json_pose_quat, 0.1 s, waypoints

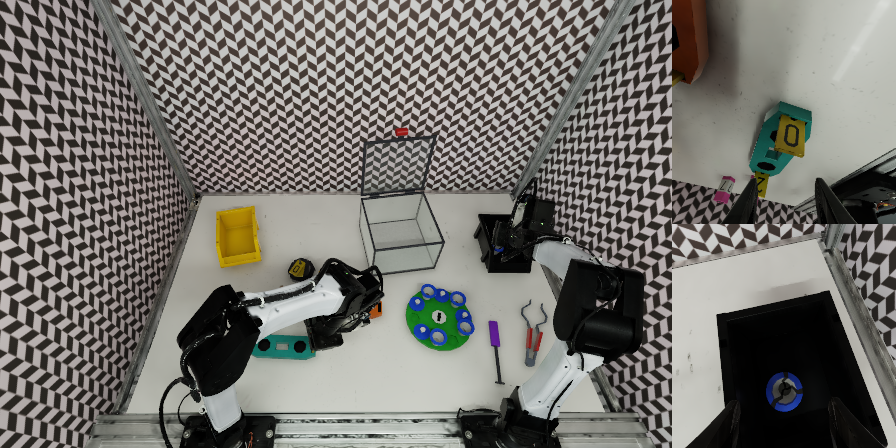R 476 -420 109, 68 -16 -72, -23 -97 0, 59. L 189 123 90, 4 33 -94, -95 -27 -13, 41. Camera -117 62 886, 63 1 -77, 0 -100 -1
{"right": {"position": [0.476, -0.420, 0.109], "rotation": [0.043, 0.921, -0.108, 0.372], "gripper": 0.059}, "left": {"position": [0.189, 0.123, 0.090], "rotation": [0.146, -0.791, 0.588, 0.084], "gripper": 0.041}}

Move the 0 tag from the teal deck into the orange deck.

{"right": {"position": [0.477, -0.420, 0.110], "rotation": [0.043, 0.922, -0.108, 0.370], "gripper": 0.060}, "left": {"position": [0.189, 0.121, 0.108], "rotation": [0.097, -0.897, 0.432, -0.007], "gripper": 0.035}}
